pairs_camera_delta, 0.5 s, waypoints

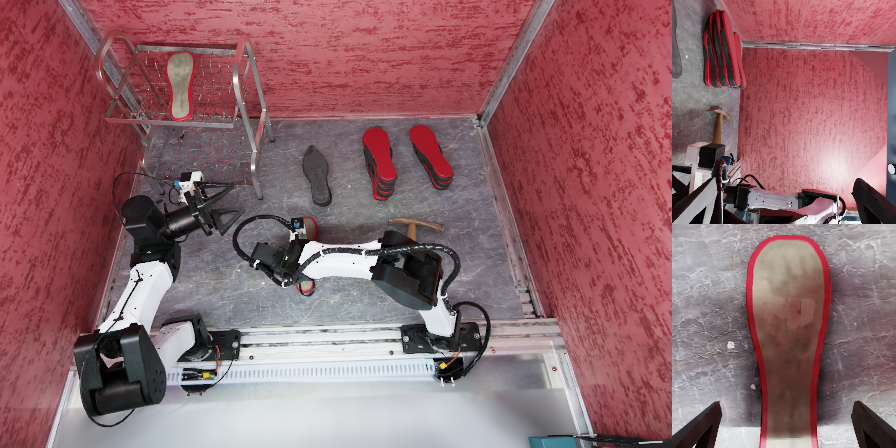R -91 98 975, 0 -3 100, 100 -5 0, 94. L -231 -55 802, 88 -42 23, 0 -48 -88, 94. Camera 955, 1 -46 -89

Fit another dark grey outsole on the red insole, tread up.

R: position x=+25 y=-203 z=+20 rotation rx=+1.7 ry=-4.5 rz=-4.3 grip=+1 | L: rotation rx=+0.0 ry=-0.1 rz=-0.1 grip=+1
